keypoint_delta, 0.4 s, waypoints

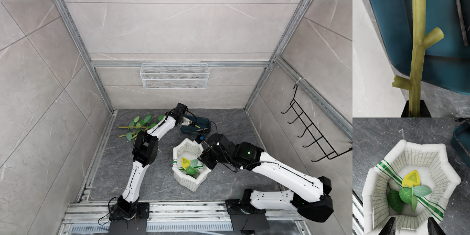R 133 653 316, -45 80 39, 66 1 75, 37. L 33 791 665, 13 78 62, -31 62 -72, 9. Camera 902, 1 76 65, 100 -1 0

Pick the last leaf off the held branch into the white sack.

R500500500497500497503500503 L531521519492482525484490511
